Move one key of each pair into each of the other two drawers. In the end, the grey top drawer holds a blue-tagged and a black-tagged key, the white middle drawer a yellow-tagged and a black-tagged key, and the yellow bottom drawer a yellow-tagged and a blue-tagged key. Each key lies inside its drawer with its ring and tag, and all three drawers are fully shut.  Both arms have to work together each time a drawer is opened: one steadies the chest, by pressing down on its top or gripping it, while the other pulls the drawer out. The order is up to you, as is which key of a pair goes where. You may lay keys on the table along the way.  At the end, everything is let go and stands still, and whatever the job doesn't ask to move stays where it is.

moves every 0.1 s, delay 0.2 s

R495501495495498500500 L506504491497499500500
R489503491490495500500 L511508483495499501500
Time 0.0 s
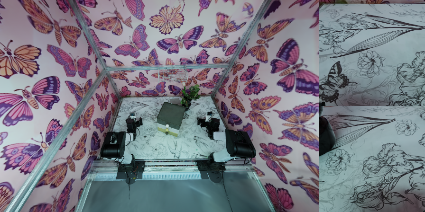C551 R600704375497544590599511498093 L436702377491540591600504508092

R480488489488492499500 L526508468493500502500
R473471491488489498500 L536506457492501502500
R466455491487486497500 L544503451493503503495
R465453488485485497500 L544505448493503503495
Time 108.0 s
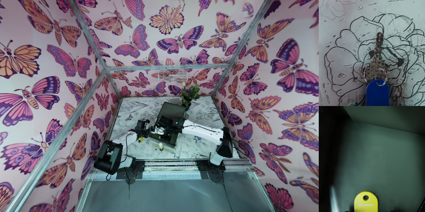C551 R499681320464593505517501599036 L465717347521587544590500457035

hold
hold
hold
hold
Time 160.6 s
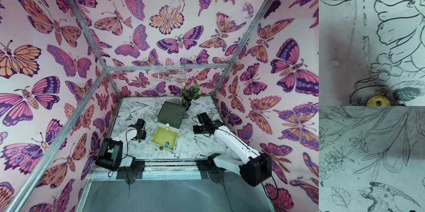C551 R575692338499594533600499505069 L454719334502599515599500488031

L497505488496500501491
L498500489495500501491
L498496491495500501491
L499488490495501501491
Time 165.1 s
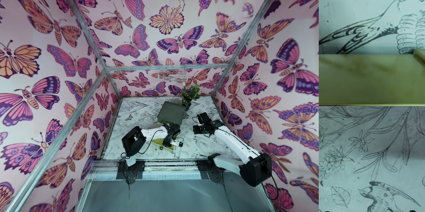C551 R575692337499595533600499505069 L515715317511599494462499407030

L498491497
L500481498500499503500
L506467504503496498500
L513456513507493493500
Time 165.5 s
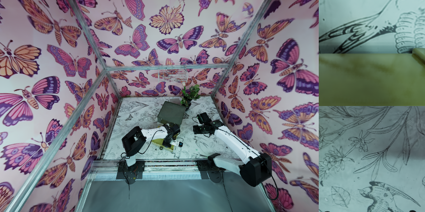C551 R575692337499595533600499505069 L515715316510599494462498407035

L511446515511485486500
L509435516515478480500
L503435507517469473495
L497444497517463469495
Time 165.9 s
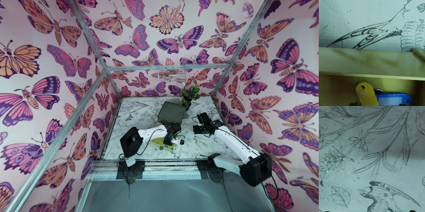C551 R575692337499595533600499505069 L517706318516599499469504405035

L492462485515460466491
L493470483514457463491
L493478484513455459491
L494479487513453455491
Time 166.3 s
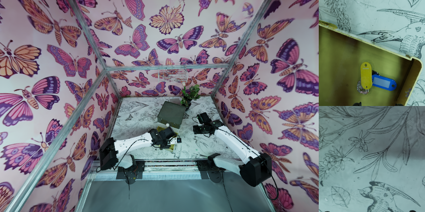C551 R575692337499595533600499505069 L513693312538590520501521402026

L495485491511453450491
L495487494509453446492
L496497502506454445494
L498503506504456445495
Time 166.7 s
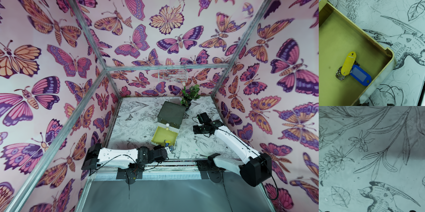C551 R575692337499595533600499505069 L507697299555571544539525411013

L502504515503465455495
L505502519503474464495
L510492519501483471500
L513487516500489477500
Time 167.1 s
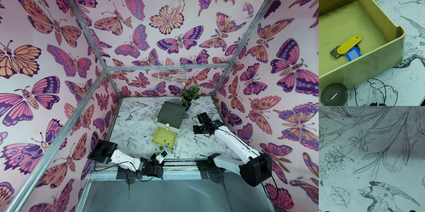C551 R575692337499595533600499505069 L503710297557551565568515428000

L510485515501491483500
L505488514502493489506
L502489510503494492500
L501489508503495494500
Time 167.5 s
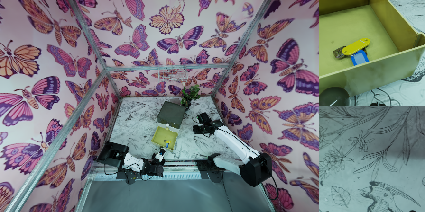C551 R575692337499595533600499505069 L505712301557543570576504435000

L501489506503496495500
L501489506503496495500
L500489506503496496500
L500490507503496496500
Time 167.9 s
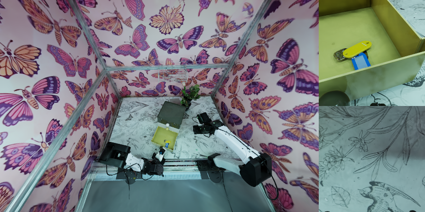C551 R575692337499595533600499505069 L505712302557542570577502436000

L500491506503496497500
L500493505502497497500
L500495502
L501497501
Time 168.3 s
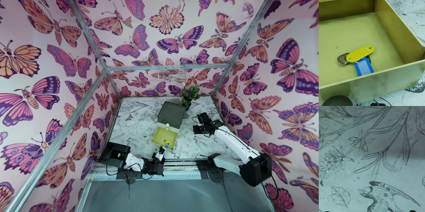C551 R575692337499595533600499505069 L505710303557540572578502438000

L501498500
hold
hold
hold
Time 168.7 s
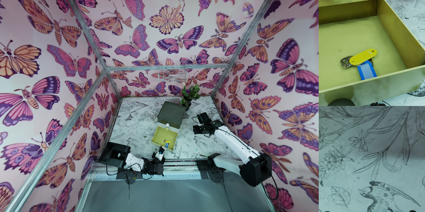C551 R575692337499595533600499505069 L505709303556538573579501439000

hold
hold
L506498503500501498500
L511496507500501496500
L514496512501501496500
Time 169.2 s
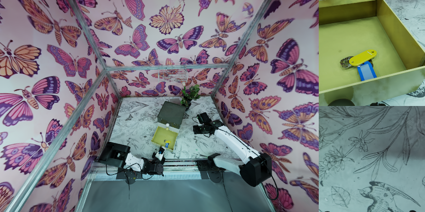C551 R575692337499595533600499505069 L505709304556538574579501439000

L516497514501502496500
L520497522502501496500
L523496531503499495500
L527496538505498495500
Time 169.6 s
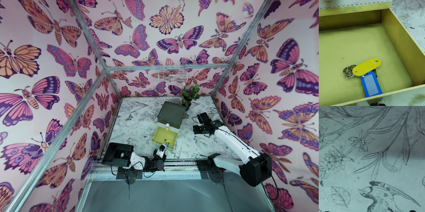C551 R575692337499595533600499505069 L507708309554535576581500442000

L529495541506498494500
L530494542506499494500
L529494542506499495500
L527495537505500496500
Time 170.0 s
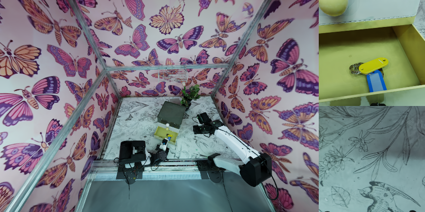C551 R575692337499595533600499505069 L512710323547532582586502450000

L524498532504501497500
L519502523502503499500
L515506518500504501500
L511505512500503500500
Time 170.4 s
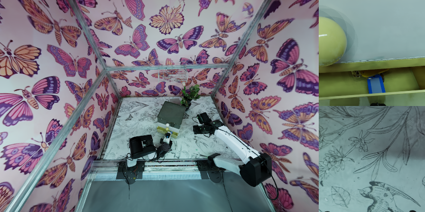C551 R575692337499595533600499505069 L518709337543526586589501455000

L509503510
L507504505
L506505501
L506505500
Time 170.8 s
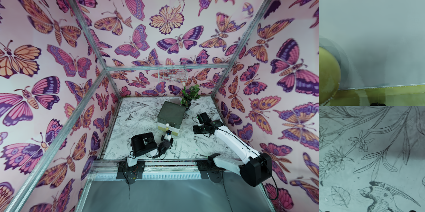C551 R575692337499595533600499505069 L520709342543525587589501455000

L505505500
L505505500
L506505500
L505504500
L503501500
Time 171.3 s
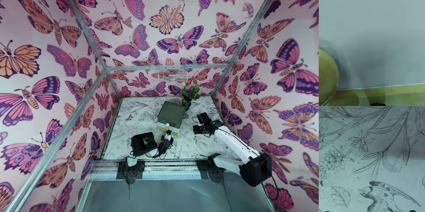C551 R575692337499595533600499505069 L521709342544526586589502454000

hold
hold
hold
hold
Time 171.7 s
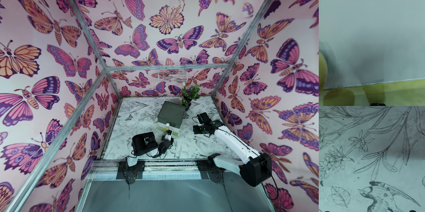C551 R575692337499595533600499505069 L522710342545527585588502453000

hold
L493498491500497500500
L485497481500496501500
L480491464500496502540
L478484451500497502540
L488476456500497501540
L495476468500496502531
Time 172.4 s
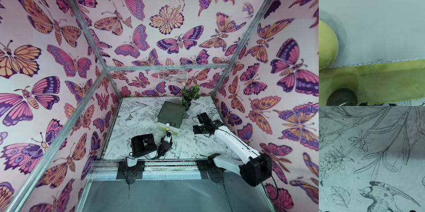C551 R575692337499595533600499505069 L519709336545527585588503453029

L498484482499496503522
L502489490499497503507
L499497494499497503500
L496502495499498503500
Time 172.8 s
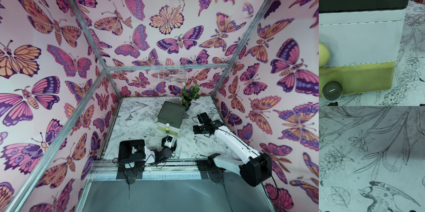C551 R575692337499595533600499505069 L521698325547523585588499452069

L494503495499498503500
L494502496
L495501496
L496500496
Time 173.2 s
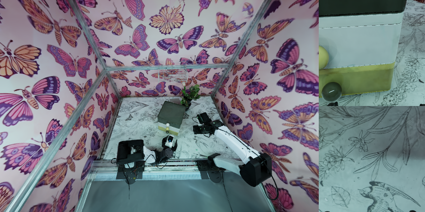C551 R575692337499595533600499505069 L522698325546524586588500453070

L496499497
L497499499
L498500500
hold
